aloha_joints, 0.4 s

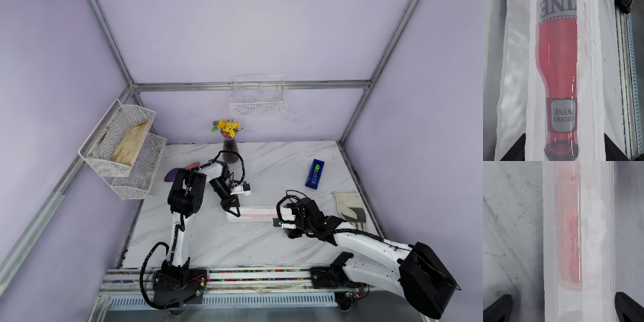R joints 36 61 24 -12 -2 -59, 221 -132 59, 50 40 -77, 84 -1 54, 93. L joints -20 129 90 -79 44 69, 265 81 44, -55 -54 -64, -77 1 64, 59. Camera -146 61 888, 65 0 -76, -2 -100 -1
[-0.349, 2.253, 1.575, -1.370, 0.765, 1.205, 0.63, 0.634, 1.069, 0.413, -0.216, -0.032, -1.035, 0.99]

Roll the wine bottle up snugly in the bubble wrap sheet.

[-0.362, 2.294, 1.576, -1.446, 0.787, 1.213, 0.47, 0.641, 1.050, 0.394, -0.149, -0.142, -1.043, 1.00]
